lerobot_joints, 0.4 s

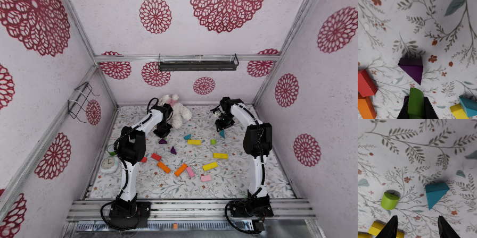R joints 9 130 115 -72 -3 -17, 449 -226 87, 6 6 -100, 43 -90 -3, 50. L joints -21 125 106 -71 0 -72, 396 151 83, 2 -1 -100, 77 -64 2, 17. Camera -128 52 887, 64 0 -77, -1 -100 -1
{"right_j1.pos": 8.5, "right_j2.pos": 130.1, "right_j3.pos": 115.2, "right_j4.pos": -71.9, "right_j5.pos": -3.5, "right_j6.pos": -16.5, "right_grip.pos": 53, "left_j1.pos": -21.2, "left_j2.pos": 125.3, "left_j3.pos": 106.4, "left_j4.pos": -70.8, "left_j5.pos": 0.5, "left_j6.pos": -71.9, "left_grip.pos": 18}

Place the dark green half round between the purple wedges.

{"right_j1.pos": 7.0, "right_j2.pos": 137.4, "right_j3.pos": 126.5, "right_j4.pos": -78.5, "right_j5.pos": -0.9, "right_j6.pos": 14.2, "right_grip.pos": 54, "left_j1.pos": -26.1, "left_j2.pos": 131.7, "left_j3.pos": 116.2, "left_j4.pos": -75.2, "left_j5.pos": 1.2, "left_j6.pos": -116.4, "left_grip.pos": 10}
